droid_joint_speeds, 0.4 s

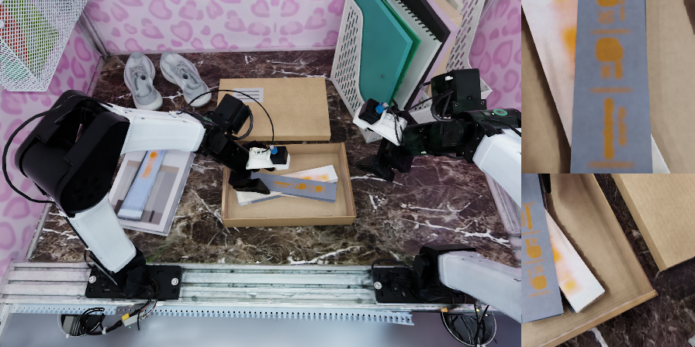R joints 4 62 45 -43 -35 -56, 250 -190 163, 37 59 -72, 91 -40 13, 89. L joints -35 103 54 -20 34 59, 239 20 43, -9 -63 -77, -99 16 -2, 62. Camera -119 1 713, 49 5 -87, 2 -100 -4

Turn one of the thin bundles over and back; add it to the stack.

[0.00, 0.00, 0.00, 0.00, 0.00, 0.00, 0.00, 0.00, 0.06, 0.01, 0.01, 0.00, 0.00, 0.32]
